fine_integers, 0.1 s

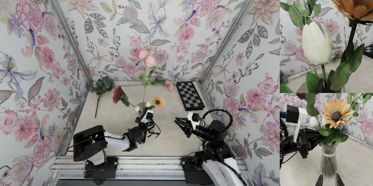R 171 -146 278, 53 84 -7, 85 -53 0, 16. L 257 22 251, 97 -22 12, -17 -94 -28, 6. Camera -128 62 882, 64 0 -77, 0 -100 0
17140,-14608,27846,-16722,-9237,-15637,1619,25650,2172,25082,-19783,5150,-23156,593

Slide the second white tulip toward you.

17139,-14618,27855,-16728,-9237,-15616,1632,25172,2278,24911,-19751,5258,-23267,504
